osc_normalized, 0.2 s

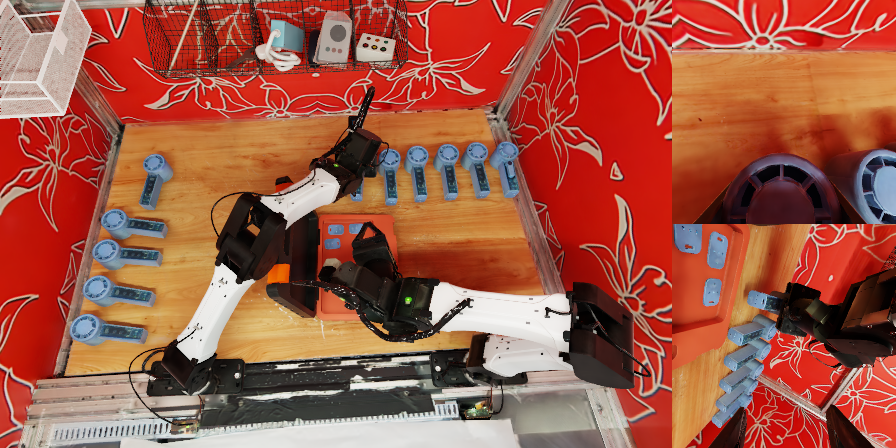R 240 -79 178, 93 0 -36, 34 35 87, 54. L 532 -74 69, 77 -18 -61, -13 -98 13, 58. Camera -103 5 888, 47 -1 -88, -3 -100 0

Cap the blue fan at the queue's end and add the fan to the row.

[0.000, 0.000, 0.000, 0.000, 0.000, 0.000, -0.13, 0.002, 0.000, 0.011, -0.001, -0.004, 0.001, 0.63]
